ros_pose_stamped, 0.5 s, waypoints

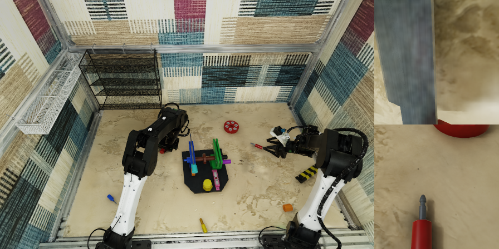R 428 -337 36, 50 71 -50, 82 -57 3, 50. L 414 177 39, 0 37 -93, -16 -92 -37, 23. Camera -147 70 872, 65 -2 -76, -4 -100 -1
right_pose: {position: {x: 0.4279, y: -0.3366, z: 0.0360}, orientation: {x: -0.762, y: -0.408, z: -0.451, w: 0.222}}
right_gripper: {position: 0.0503}
left_pose: {position: {x: 0.4144, y: 0.1773, z: 0.0390}, orientation: {x: -0.979, y: 0.080, z: 0.014, w: 0.189}}
left_gripper: {position: 0.0232}

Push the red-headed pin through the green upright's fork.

right_pose: {position: {x: 0.4324, y: -0.3154, z: 0.0165}, orientation: {x: -0.765, y: -0.408, z: -0.441, w: 0.233}}
right_gripper: {position: 0.0506}
left_pose: {position: {x: 0.4136, y: 0.1792, z: 0.0461}, orientation: {x: -0.979, y: 0.078, z: 0.010, w: 0.190}}
left_gripper: {position: 0.0090}
